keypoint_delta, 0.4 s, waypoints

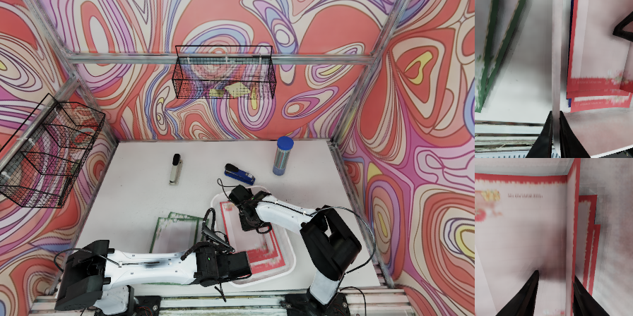R 70 851 374, 7 97 23, 97 -12 19, 44. L -40 815 203, 12 95 30, 94 -20 27, 9. Camera 883, 0 77 64, 100 0 0

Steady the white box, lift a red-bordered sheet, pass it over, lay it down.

R517504499488497482462511482 L500500500492502497509498502
